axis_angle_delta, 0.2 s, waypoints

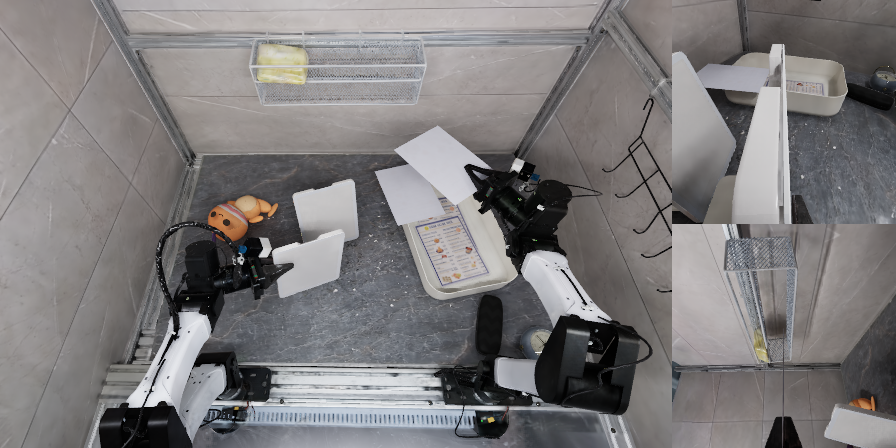R 418 -255 318, 83 56 -2, -2 0 -100, 0. L 231 161 210, 39 -90 -20, -91 -41 6, 14. Camera -104 28 932, 52 3 -85, 2 -100 -2

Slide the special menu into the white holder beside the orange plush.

right position: 0.0 0.0 0.0; rotation: 0.75 -0.39 0.53 0.1; gripper: 0.0
left position: -0.2 -1.7 -1.9; rotation: -0.65 0.69 -0.32 11.1; gripper: 0.0
